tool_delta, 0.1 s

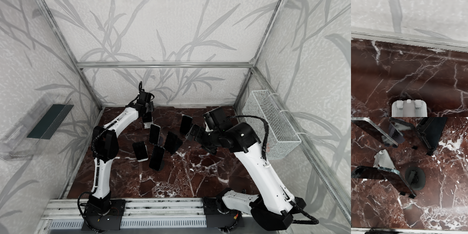R 91 557 328, -42 82 39, 80 54 -26, 93. L -210 714 700, -13 64 75, 99 0 17, 71. Camera 890, 0 76 64, 100 0 0

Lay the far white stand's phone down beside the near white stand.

R500500500500500500501 L479446447496471505484
